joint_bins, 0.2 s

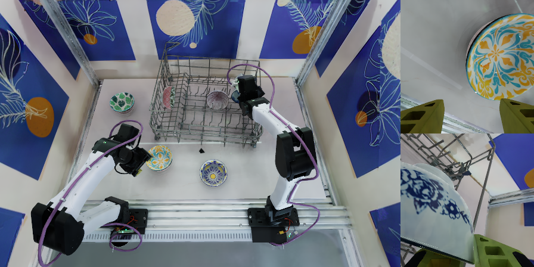R joints 16 103 78 -11 33 -36, 510 -257 198, 79 -34 -51, 19 -65 74, 7. L joints -18 62 48 -62 9 -65, 187 216 124, 17 -22 -96, 70 -65 28, 45. Camera -160 -20 960, 51 1 -86, -1 -100 -1

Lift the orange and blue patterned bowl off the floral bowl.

128 130 124 131 128 129 0 110 112 118 139 117 75 127
